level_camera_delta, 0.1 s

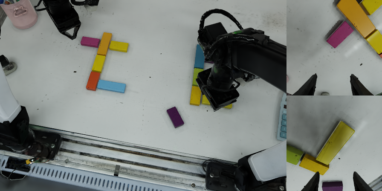R 189 665 306, 2 100 -4, 41 -4 -91, 54. L -232 629 528, -1 100 0, 54 0 -84, 54. Camera 720, 0 90 43, 100 0 0

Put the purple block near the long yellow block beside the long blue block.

R483489498503470502501 L500500500500500500499
